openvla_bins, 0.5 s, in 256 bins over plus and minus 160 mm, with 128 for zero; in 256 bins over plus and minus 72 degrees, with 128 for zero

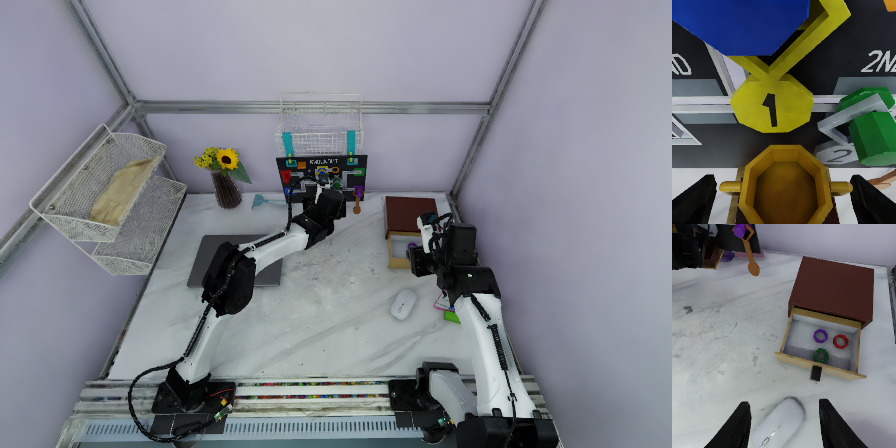R 220 75 774, -16 -14 98, 98 -16 14, 47. L -37 -83 982, -2 -48 88, 100 -3 1, 90. Camera 881, 1 -63 -78

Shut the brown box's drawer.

128 128 128 128 128 128 133 128 128 128 128 128 128 253
